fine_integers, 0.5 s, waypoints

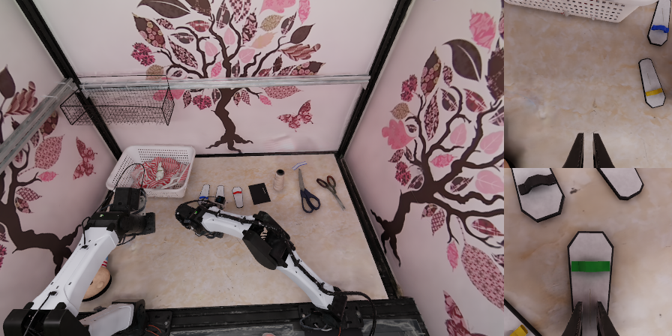R 330 72 19, 45 -19 -87, -36 -93 1, 15. L 276 301 151, 45 3 -89, 8 -100 0, 12. Camera -128 -49 894, 66 -3 -75, -4 -100 0
33022,7160,1936,28942,-5388,7539,1507,27577,30085,15062,-30371,-1303,-7279,1188

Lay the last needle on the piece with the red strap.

34126,5930,8003,29450,-3814,9130,1600,27578,30077,15046,-30372,-1313,-7292,1199
